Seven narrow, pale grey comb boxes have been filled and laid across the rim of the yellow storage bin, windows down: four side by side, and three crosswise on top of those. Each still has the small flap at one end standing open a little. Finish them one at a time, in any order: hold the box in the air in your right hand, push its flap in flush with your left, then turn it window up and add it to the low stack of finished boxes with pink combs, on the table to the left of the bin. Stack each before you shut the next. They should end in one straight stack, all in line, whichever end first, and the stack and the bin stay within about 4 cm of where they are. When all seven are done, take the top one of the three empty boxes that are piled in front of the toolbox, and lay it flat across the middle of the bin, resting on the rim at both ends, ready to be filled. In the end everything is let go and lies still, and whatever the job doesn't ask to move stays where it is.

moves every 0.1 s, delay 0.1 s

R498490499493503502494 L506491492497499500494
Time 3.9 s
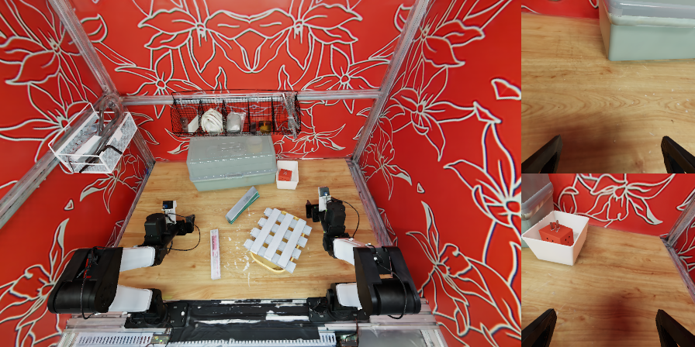C548 R558687379501534594599486504092 L412701370509550586599489496092

R495481497486506505494 L512481484495498501494
R491471495482510507488 L518473476494497501488
R486472491479512508488 L519474472492495501488
R483492481473513508488 L517487467488493502488
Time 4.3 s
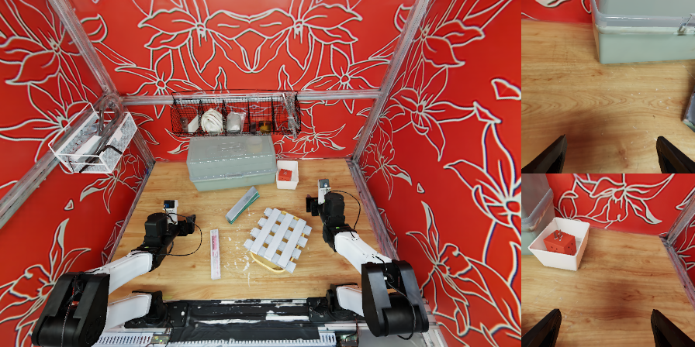C548 R554675381503542591600492501077 L418691365510550586599490494076

R482506473468515508488 L516496462485491502488
R490511475475513505488 L506503470487491502488
R489509475477513504488 L505502470488490502488
R486508474476514504488 L506499469489490503488
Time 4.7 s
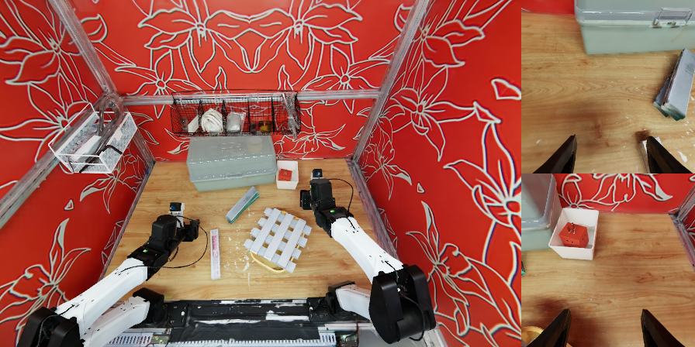C548 R547673377505560580600498495062 L425690356508558581599491497061

R485502479481512504490 L508495474492492502491
R482498479483512504494 L508492474494491502500
R481501474481514504500 L508495470493489502500
R483502478483512503500 L508496474494491502500
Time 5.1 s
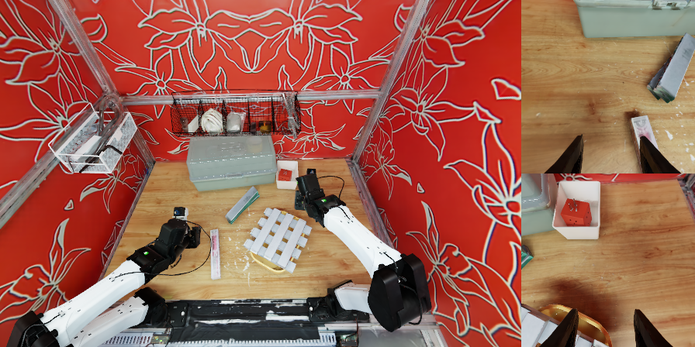C548 R539673371507574567599501488050 L431689347505565576600492500051

R480501477483513504500 L507494473495490502500
R479503474481514504500 L506496471494488503500
R480501478484512503500 L507496474495490503500
R478502476483512503500 L506497473495489502500
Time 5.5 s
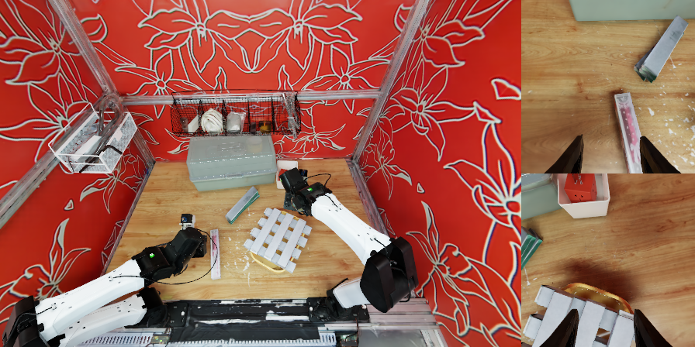C548 R530673366508585553598503480050 L439688338504570571600494501051

R476504472481512504500 L505499471495487503500
R479503476484510503500 L504497476497490502500
R476505474482511504500 L506497475497489502500
R476506472480512504500 L504498474497488502500
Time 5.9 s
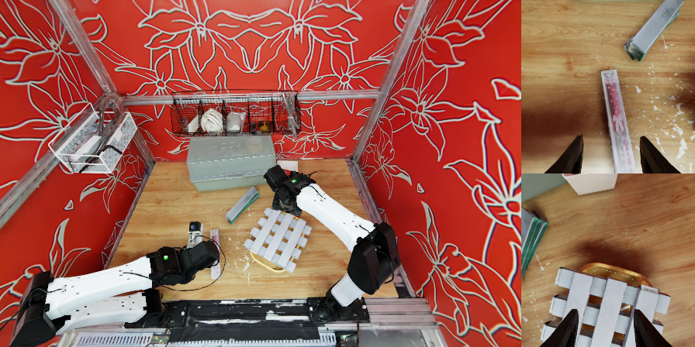C548 R520674361508592537596504471050 L445689328499576565600495506051

R480504477483510503500 L505496478498491503500
R481505477483509503500 L504497480498490503500
R486505477483509503500 L500497483498490503500
R485504479484509503500 L503497483498492503500
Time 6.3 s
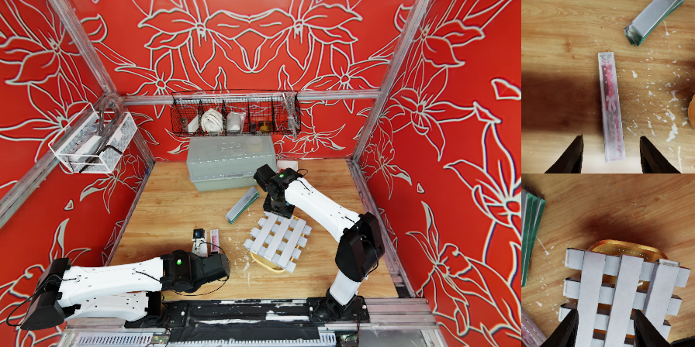C548 R513675357505597524593504464050 L450690321496579562599497510051

R488503482487507502500 L500497487499494503500
R491503483488506501500 L498498488498494503500
R493502485488505500500 L498498489498495503500
R494502487489505500500 L499499489498496503500
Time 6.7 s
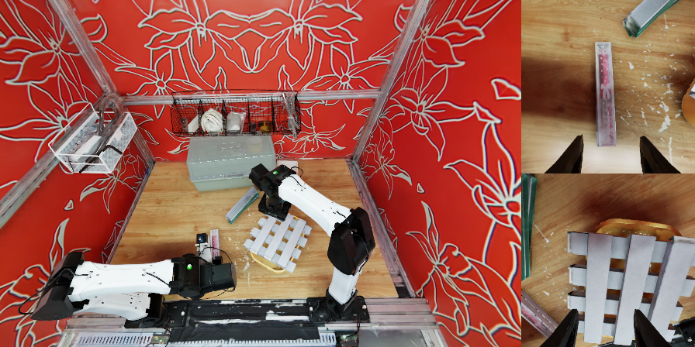C548 R509676354502599514590504458050 L454690317494580560599497514050

R494502488490504500500 L499499490498497503500
R496502487491504500500 L498499491497497503500
R496501488491503500500 L498499491497497503500
R496501488491503500500 L498499491497497504500
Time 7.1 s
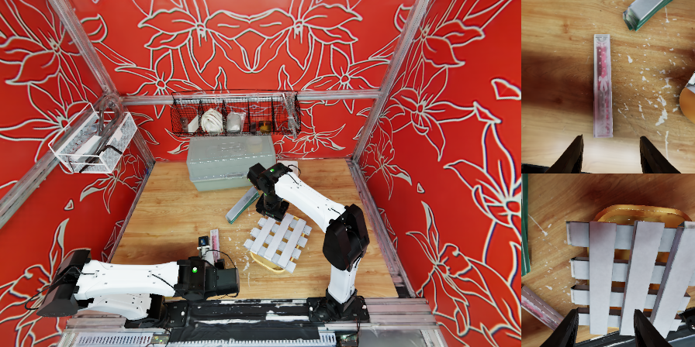C548 R506677352499600506589503454050 L456690314493581558599496517050

R497501490492503499500 L497499492498498504500
R499501491494502498500 L495498495499498504500
R501500492495502497500 L493498497499499504500
R502499493496501497500 L493497498500499504500
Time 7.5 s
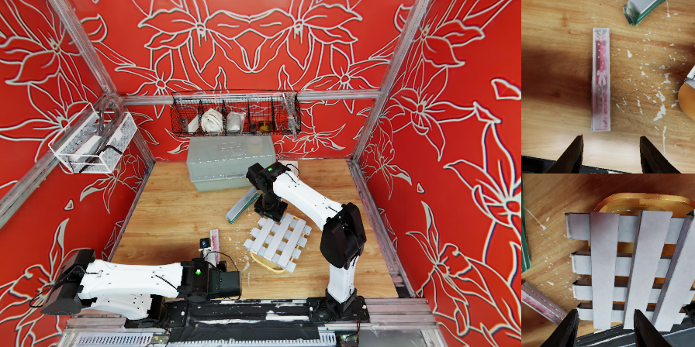C548 R505678352498600502588503452050 L457690312492582557598497518050

R502499493497501497500 L494497498500499504500
R503500493497501497500 L494497499500499504500
R503500494497500498500 L495498499500499503500
R502500497 L495499500
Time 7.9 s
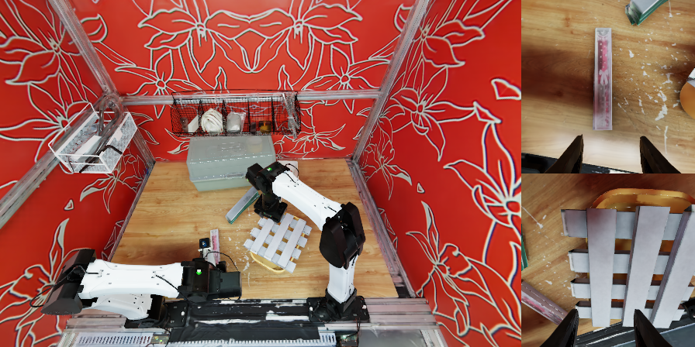C548 R505678350499600500588501452050 L456690312491582556598498518050

R501500498 L497499500
hold
hold
hold
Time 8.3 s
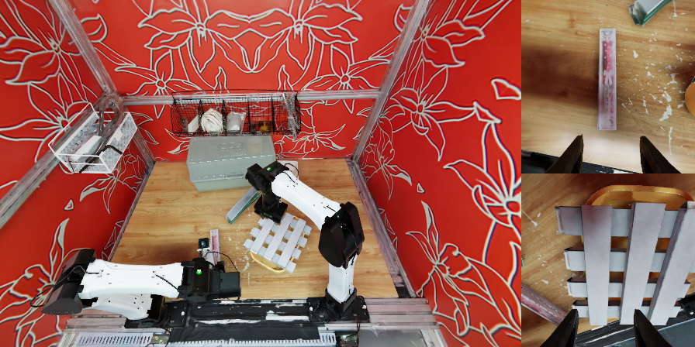C548 R505678350501600499588499452050 L455690312489582556598500519050

hold
R496502500
R493505500501501500500
R491511501
R489517502
R491524503
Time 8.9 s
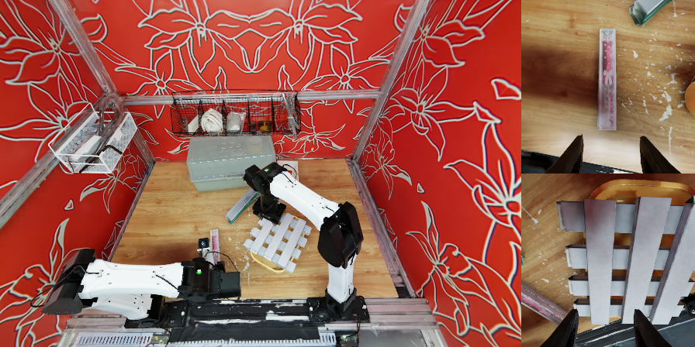C548 R503679349500600499588499452050 L455690312489582556598500519050

R493530503500502499500
R496523503
R496521504
R497519504
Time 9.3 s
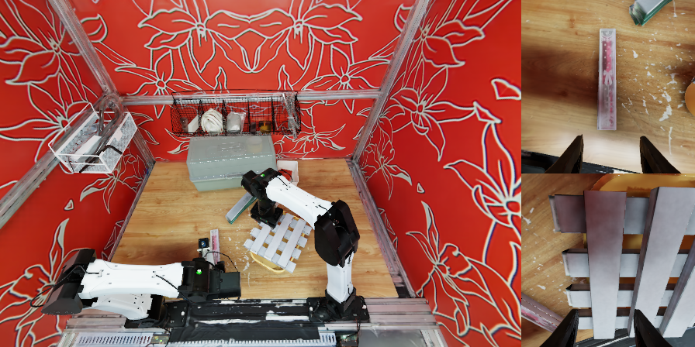C548 R502686349501600498587498451050 L455690312489582556598500519050

R498520503
R498516502
R498514502
R499513502
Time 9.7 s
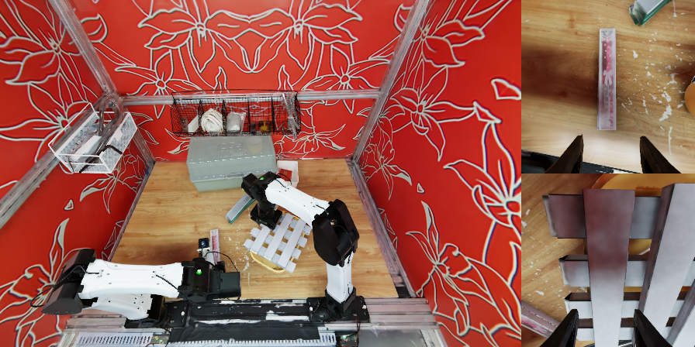C548 R501689350501600498587498450050 L455690312489582556598500519050

R500511501
R501512500
R501513500
R501513500
